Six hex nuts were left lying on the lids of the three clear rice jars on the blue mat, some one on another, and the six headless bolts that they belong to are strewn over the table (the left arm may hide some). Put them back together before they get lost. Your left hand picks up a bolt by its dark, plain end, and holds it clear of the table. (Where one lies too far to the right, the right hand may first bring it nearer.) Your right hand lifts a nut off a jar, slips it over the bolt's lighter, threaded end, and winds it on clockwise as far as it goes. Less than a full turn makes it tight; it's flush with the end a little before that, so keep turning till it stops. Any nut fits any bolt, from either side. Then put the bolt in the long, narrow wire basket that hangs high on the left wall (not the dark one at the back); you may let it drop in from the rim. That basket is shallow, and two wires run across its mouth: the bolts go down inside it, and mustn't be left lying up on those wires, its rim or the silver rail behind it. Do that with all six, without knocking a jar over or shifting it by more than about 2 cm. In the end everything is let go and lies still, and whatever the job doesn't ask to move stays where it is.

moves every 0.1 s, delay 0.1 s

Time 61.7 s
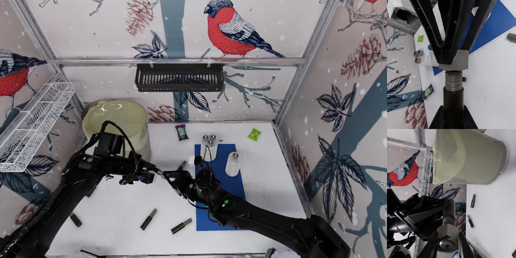C548 R475661338417518553523597503026 L465664344568567528470561426021

R498498496503498499490
R498498496503498499490
R498498496503498499490
R498499497502498499490
R498499497502498499490
R498500497502498499490 L499501499
R498500497 L499502499
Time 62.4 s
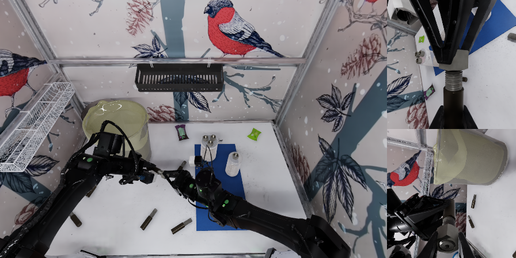C548 R475660338417518553523597504026 L465664345569567529470562427021

R498500497 L499502498
R498501497 L499503498
R498501497 L499503498
R498501497501498499517 L499503498
R498501497501498499517 L499503498
R498502497501498499515 L499503498
